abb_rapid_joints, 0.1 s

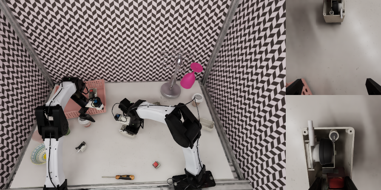R joints 41 112 80 -49 -3 -20, 294 -39 48, 7 14 -99, 87 -49 -1, 33. L joints -8 138 125 -92 35 116, 398 155 100, -28 -54 -80, -88 48 -1, 88. Camera -147 -36 874, 64 -9 -76, -14 -99 0
T_ROB_R: MoveAbsJ [40.9,112.1,79.7,-48.8,-3.3,-20.1], vmax, fine, tool0;
T_ROB_R: g_MoveTo 33.4;
T_ROB_L: MoveAbsJ [-8.0,137.5,125.4,-92.4,34.6,116.1], vmax, fine, tool0;
T_ROB_L: g_MoveTo 87.5;

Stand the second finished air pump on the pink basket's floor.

T_ROB_R: MoveAbsJ [39.4,104.5,80.9,-52.1,-0.3,-16.7], vmax, fine, tool0;
T_ROB_R: g_MoveTo 32.9;
T_ROB_L: MoveAbsJ [-8.3,136.6,125.4,-93.6,34.9,115.9], vmax, fine, tool0;
T_ROB_L: g_MoveTo 87.6;
